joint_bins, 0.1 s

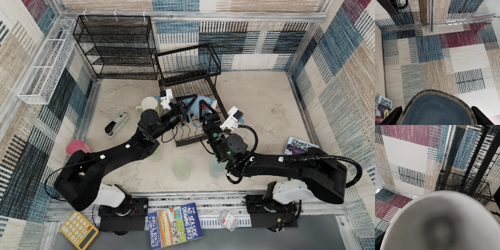R joints 62 77 34 61 41 63, 278 -31 307, 92 32 21, 28 -17 -95, 93. L joints -37 79 39 49 18 -88, 309 3 303, 56 -82 15, -15 8 98, 72. Camera -156 28 920, 51 0 -86, -2 -100 -2

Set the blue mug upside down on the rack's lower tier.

134 124 122 132 134 125 255 130 129 129 128 129 128 84
